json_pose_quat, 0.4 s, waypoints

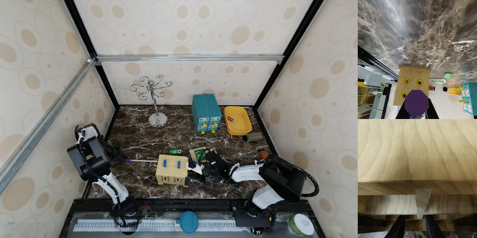R 162 11 54, 5 84 -54, 100 -8 -3, 27. L 219 365 118, -12 -64 -76, 99 -6 -10, 17. Camera -137 68 883, 65 0 -76, 0 -100 1
{"right": {"position": [0.162, 0.011, 0.054], "rotation": [0.335, -0.651, -0.587, -0.345], "gripper": 0.027}, "left": {"position": [0.219, 0.365, 0.118], "rotation": [0.202, 0.671, 0.655, -0.283], "gripper": 0.017}}

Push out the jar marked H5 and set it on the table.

{"right": {"position": [0.168, 0.019, 0.059], "rotation": [0.334, -0.649, -0.583, -0.358], "gripper": 0.000}, "left": {"position": [0.219, 0.366, 0.118], "gripper": 0.000}}
